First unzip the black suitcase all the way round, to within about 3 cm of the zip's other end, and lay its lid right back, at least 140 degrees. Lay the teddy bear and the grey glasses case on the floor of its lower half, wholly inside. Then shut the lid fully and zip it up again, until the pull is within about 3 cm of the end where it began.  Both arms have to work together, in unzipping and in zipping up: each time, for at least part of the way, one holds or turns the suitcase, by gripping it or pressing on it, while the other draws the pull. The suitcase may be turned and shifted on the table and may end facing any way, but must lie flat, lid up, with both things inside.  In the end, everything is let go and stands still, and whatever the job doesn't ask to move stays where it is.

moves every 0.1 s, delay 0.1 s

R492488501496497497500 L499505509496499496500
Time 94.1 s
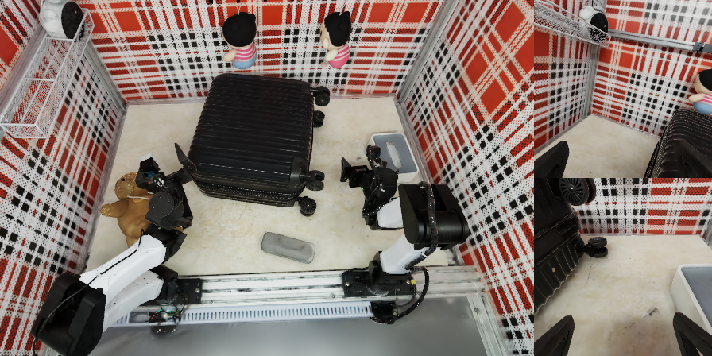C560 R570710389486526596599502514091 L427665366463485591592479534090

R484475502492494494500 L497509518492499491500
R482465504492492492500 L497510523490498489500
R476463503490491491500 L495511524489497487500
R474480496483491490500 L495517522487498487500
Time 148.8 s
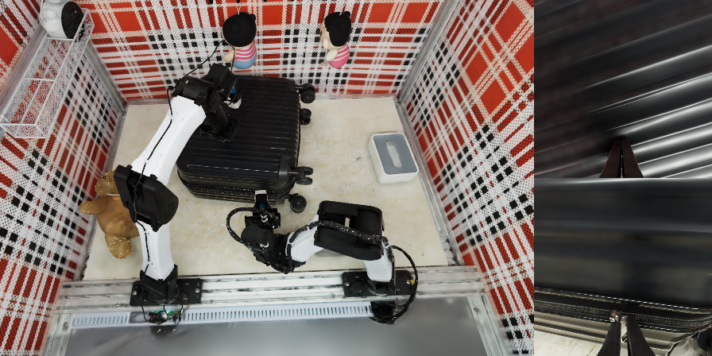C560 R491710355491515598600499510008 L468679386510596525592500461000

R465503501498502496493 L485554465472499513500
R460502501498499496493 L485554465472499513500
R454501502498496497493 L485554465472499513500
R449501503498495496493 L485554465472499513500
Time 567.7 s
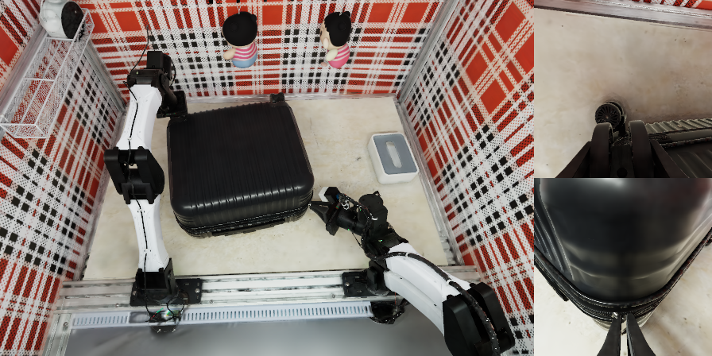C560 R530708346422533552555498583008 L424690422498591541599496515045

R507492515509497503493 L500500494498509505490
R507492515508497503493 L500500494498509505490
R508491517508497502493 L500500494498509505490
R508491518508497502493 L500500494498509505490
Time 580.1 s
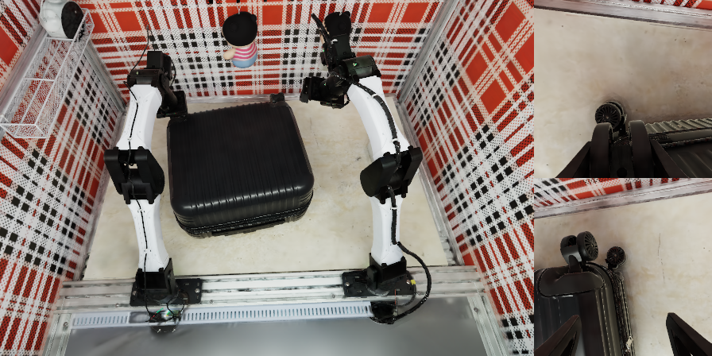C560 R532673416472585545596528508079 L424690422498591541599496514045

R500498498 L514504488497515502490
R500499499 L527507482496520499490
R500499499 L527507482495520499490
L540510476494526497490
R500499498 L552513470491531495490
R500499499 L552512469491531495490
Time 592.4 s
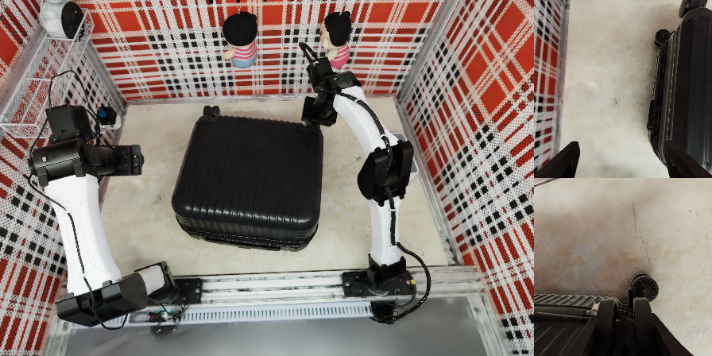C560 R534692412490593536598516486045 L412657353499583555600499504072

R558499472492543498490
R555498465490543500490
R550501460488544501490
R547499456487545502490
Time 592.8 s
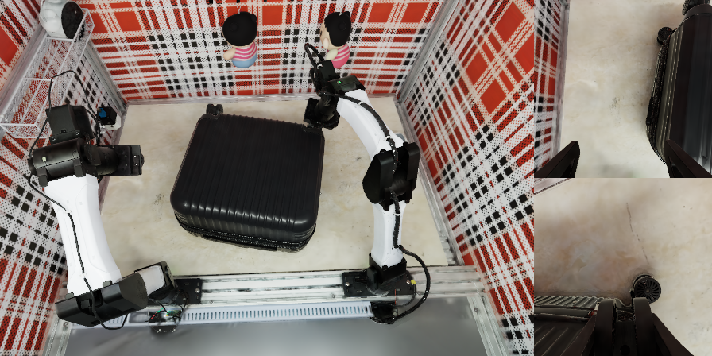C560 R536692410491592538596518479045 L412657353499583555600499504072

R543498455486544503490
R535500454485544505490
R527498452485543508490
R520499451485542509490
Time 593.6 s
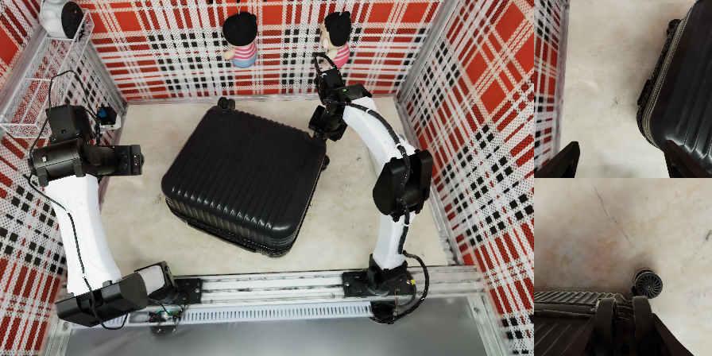C560 R540692399496594534589519458045 L412657353499583555600499504072

R491496458487540517490
R485497457487541519490
R481498456487543520490
R478496456487544521490
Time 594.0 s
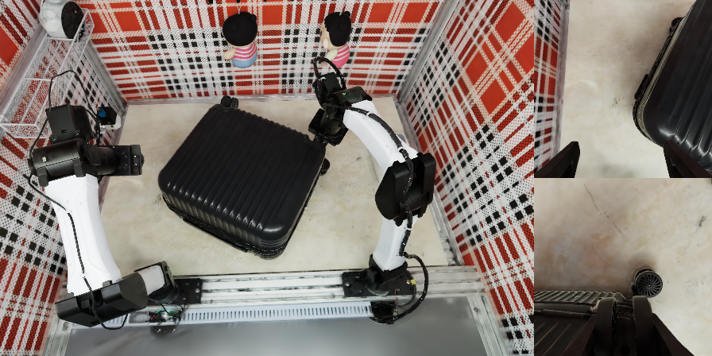C560 R540692395498595532585519450046 L412657353499583555600499504072

R475494460488542521490
R472494467491540522490
R469493473493538524490
R465493479496537525490
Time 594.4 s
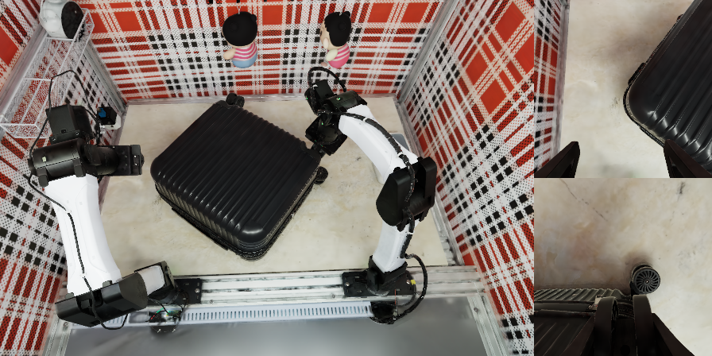C560 R538692386502596527576516436046 L412657353499583555600499504072

R461494483497537526490
R457495485497537527490
R454496486497537528490
R445495485498539531490
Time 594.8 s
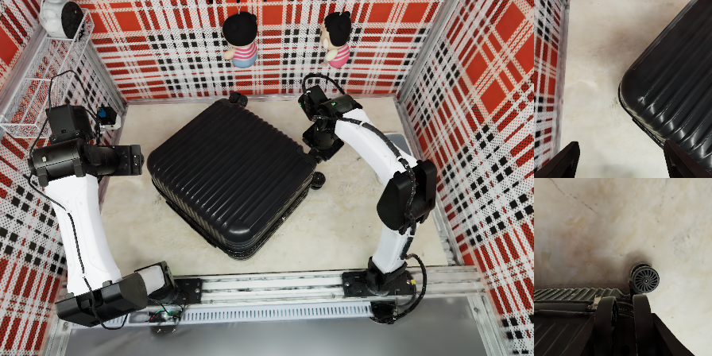C560 R536692382505596526570515431046 L412657353499583555600499504072

R444495483497542530490
R442492484498542532490
R435488483499545535490
R435488483498547534490
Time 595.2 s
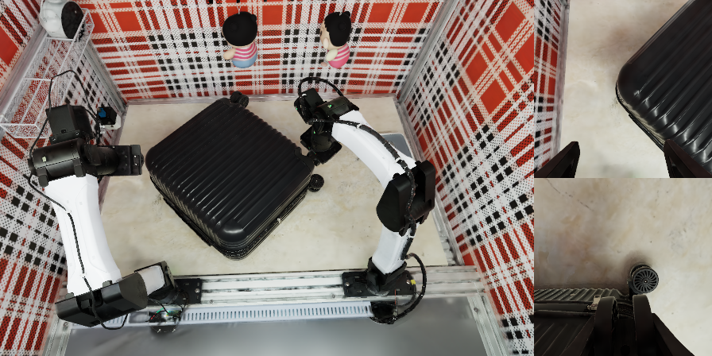C560 R535692379507596526567514427046 L412657353499583555600499504072

R433486485499547536490
R432487491500544537490
R432486496501540537490
R434482502503534535490
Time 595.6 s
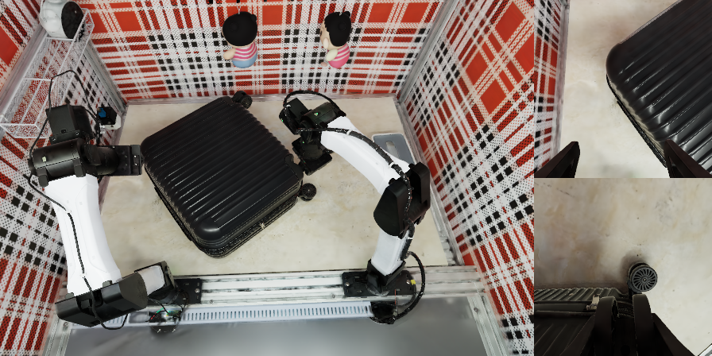C560 R529692371510597522556513418046 L412657353499583555600499504072

R431481502503533536490
R433481506504529536490
R440483513505526535490
R442482517506523534490
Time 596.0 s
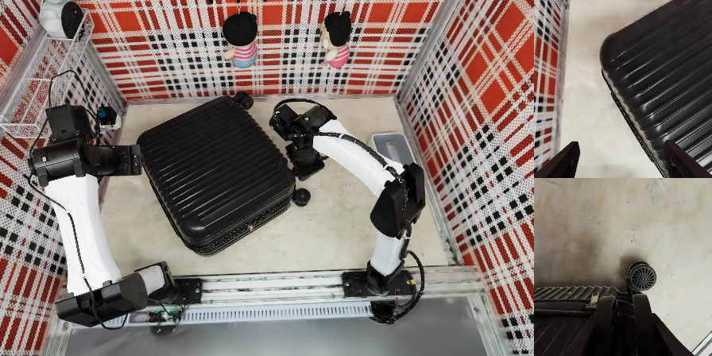C560 R524692366510598519549512413046 L412657353499583555600499504072

R441483518506521533490
R439482517506520533490
R437483517507519533490
R435484517507518534490
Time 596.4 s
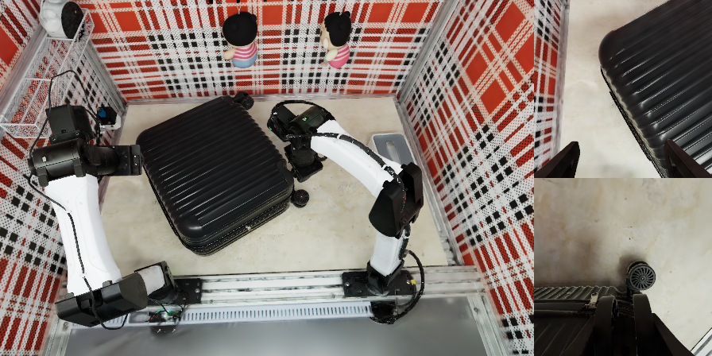C560 R523692365511598518547511413046 L412657353499583555600499504072

R436483518507517534490
R437485519507516534490
R438483520507516534490
R438483520508516533490
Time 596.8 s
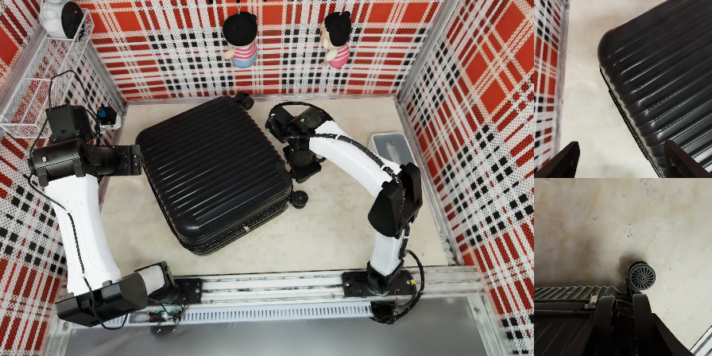C560 R522692364511598518546511412046 L412657353499583555600499504072

R438483520508516533490
R439483520508516533490
R439483520508516533490
R500500500500500500490
hold
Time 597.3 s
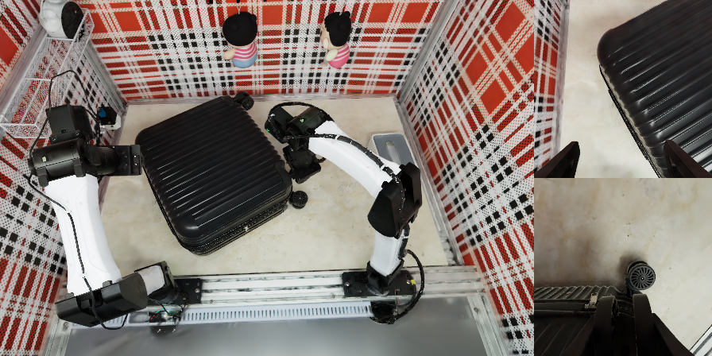C560 R522692364511598518546511412046 L412657353499583555600499504072

hold
R497500500
R497500500
R497500500
R497500500
R497500500
R498500501
R498500500
R498500500
R498500500
R498500501
R498500501
R498500501
R498500500
R498500501
R498500500
R498500500
R498500501500501501527
R498500501500501501527
R498500501500500501525
R507500496499499496500
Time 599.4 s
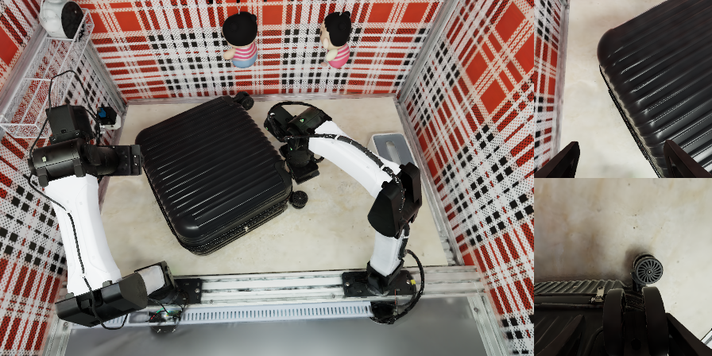C560 R519692365505598519544515411071 L412657353499583555600499504072

R511500494498499494500
R511500494498499494500
R511500495498499494500
R508485495500499496500
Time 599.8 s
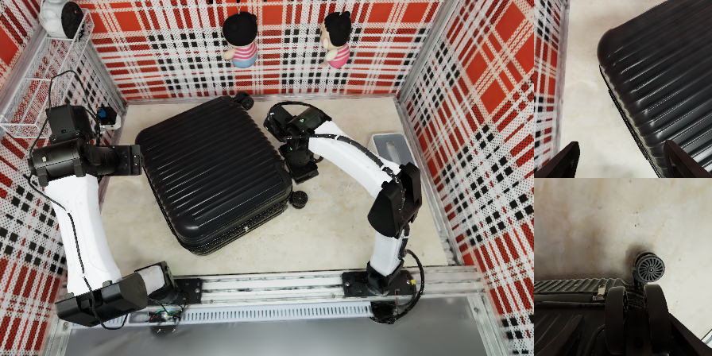C560 R519692365506598518544514411072 L412657353499583555600499504072

R504470495502499498500
R501470497503499500500
R502465498507499503500
R505464497508500504500
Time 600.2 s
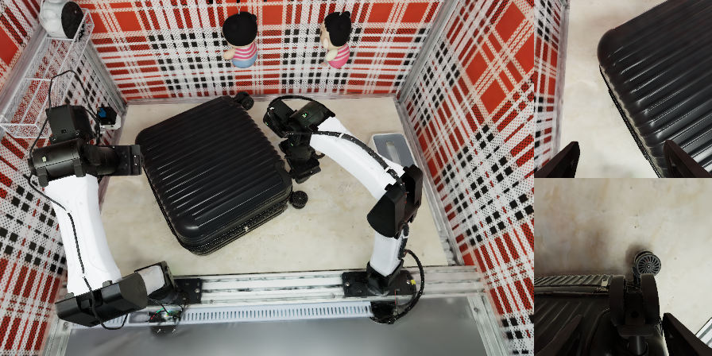C560 R519685364506598520545516412072 L412657353499583555600499504072

R505467498508500505500
R500466500512496505500 L514503502498504499482
R497470500514491503500 L529505505495507498482
R495476501514490501500 L534507506493508497490
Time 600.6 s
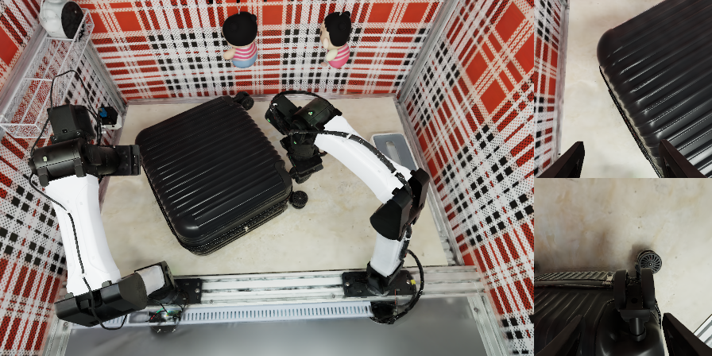C560 R519679364504597525546521414072 L414657353499584555600500501059

R492479502515487500500 L537508503491508498481
R492480504516486499500 L537510498490507499481
R492480504515487500500 L534509495490506499490
R491478504517487500495 L534509492490505500482
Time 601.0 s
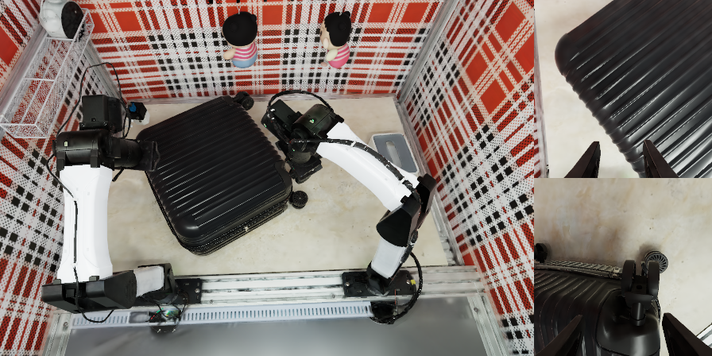C560 R516676362501594535556528422072 L427659356508587549599498487036

R490478503518486500495 L534509491490505501482
R490479503517487500500 L532509490490505502490
R488477503518487500500 L533509487490505503481
R488476503519487500500 L532510485490505504482
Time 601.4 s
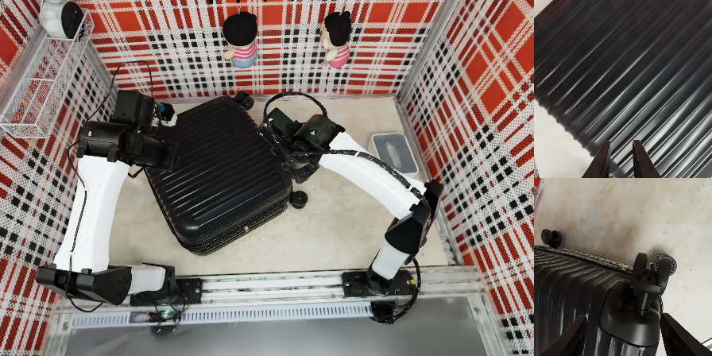C560 R513674361498589545567535434068 L440661356513590542597496477011

R489477502517488500500 L529509485491505504495
R487476500519486500494 L515518488488501505500
R485474499521485499494 L501527492486498506500
R482475494523483498494 L495531494488496506500
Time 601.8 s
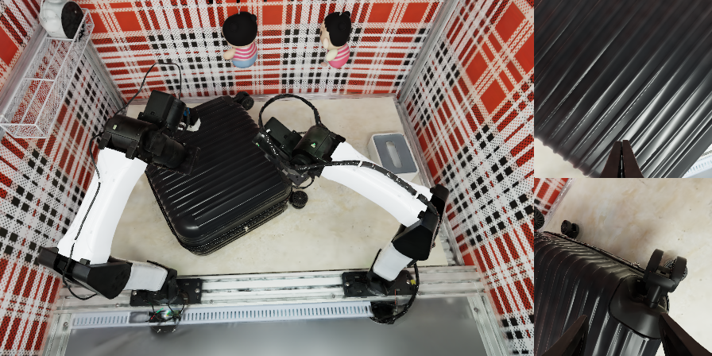C560 R510671359493583555576540449064 L450663353514593534595497469000

R479474493525483498500 L495532493490497505500
R479475491526484499495 L495528493494498503500
R479476490526485499500 L496521496497498502500
R478479487526485499495 L497516497
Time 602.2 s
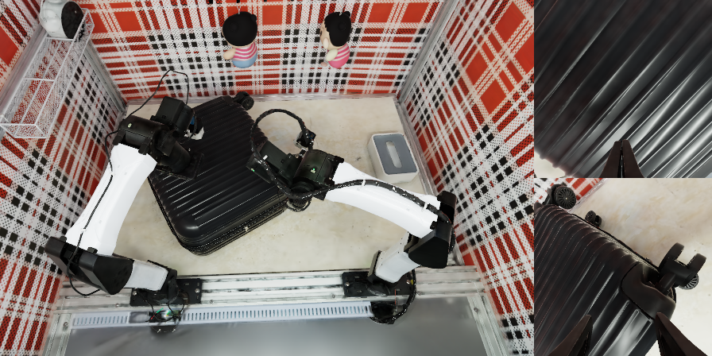C560 R504670353486573567587542473058 L450672352510596526596498471000

R477480485526486500500 L497512497
R477485481526486500494 L496513493498499502500
R476488478526487500500 L494515490495499503500
R478492477525488501494 L492518484491499504500
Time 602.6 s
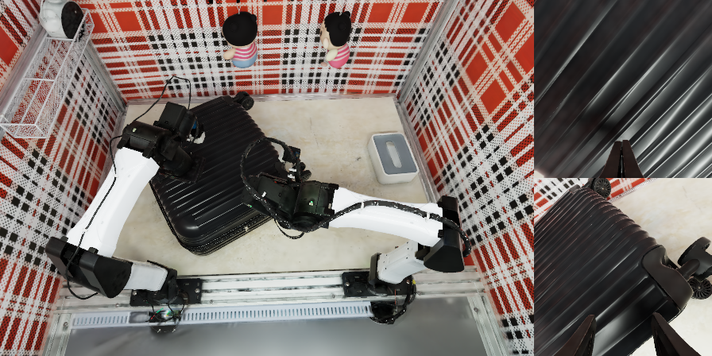C560 R497673345476559577592538499051 L450676352510596525596498472000

R479494476524489501500 L490521480487499505500
R485490484519492504500 L491519480487499505500
R486492484518493505494 L490522475484499507500
R487495483517493505495 L488527471480499508500
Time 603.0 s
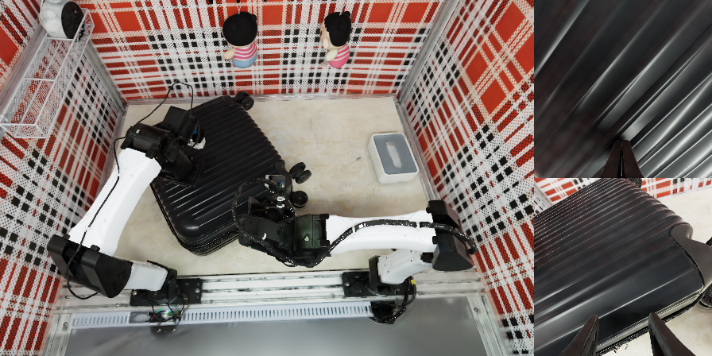C560 R491679335467547582593529520046 L449679350508598520596498472000

R488499481516493504500 L487530469478499509500
R488504481515493503494 L487530469479499509500
R488508483515494503494 L487530469479499509500
R488515482515494502500 L487530469479499509500
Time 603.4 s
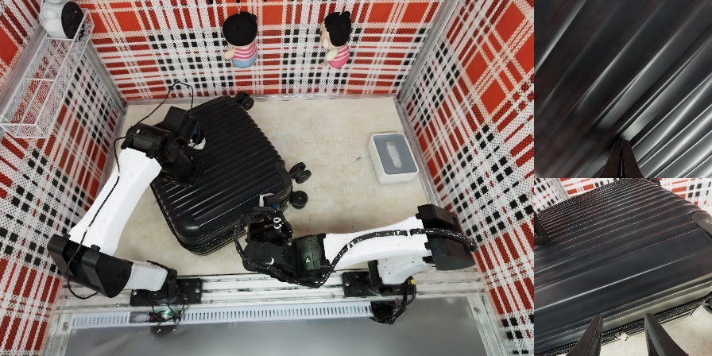C560 R489685328460536584591522534038 L449679350508598520596498472000

R489523485515493500493 L486530469479499509500
R490524489514494500493 L487530469479499509500
R490520493512494502500 L487530469478499509500
R490508495509496505500 L487530469478499509500
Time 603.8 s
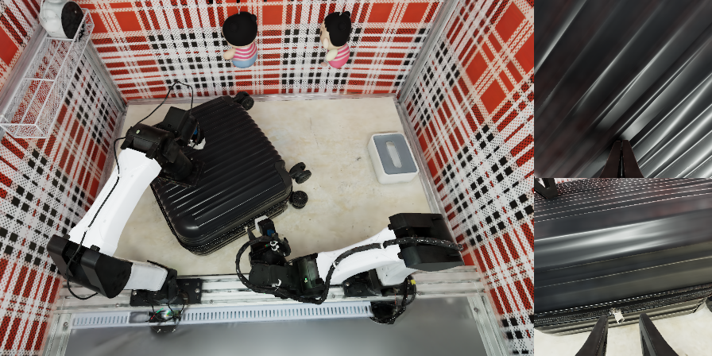C560 R488698323455529585589508545031 L449679350508598520596498472000

R491502500508496506493 L486530469478499509500
R493498503507497506493 L487529469479499509500
R495501505507498505500 L487529469479499509500
R496501506506498504500 L487530469478499509500
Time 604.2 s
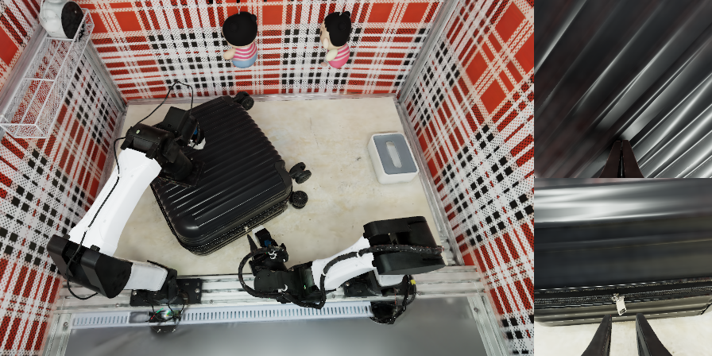C560 R487705322452524584587501550024 L449679350508598520596498472000

R496498505505498505500 L486530469478499509500
R497495506504498505500 L487530469478499509500
R496495505503499506500 L487529469479499509500
R496497505503498505500 L487529469478499509500
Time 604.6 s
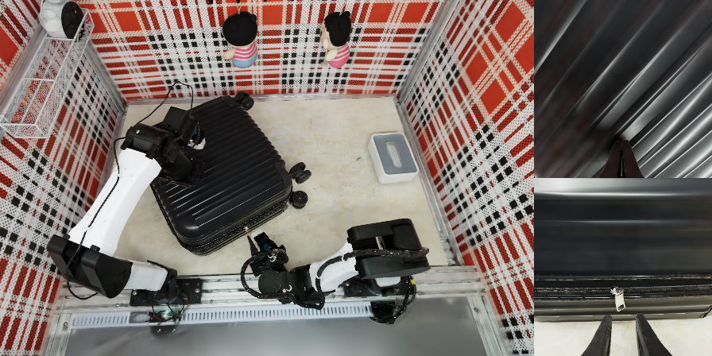C560 R487708322450520584586496551024 L449679350508598520596498472000

R496499504502498504500 L487530469478499509500
R498498504502498504500 L487530469478499509500
R497495503501498505500 L487529469479499509500
R496493502500498506500 L487529469479499509500
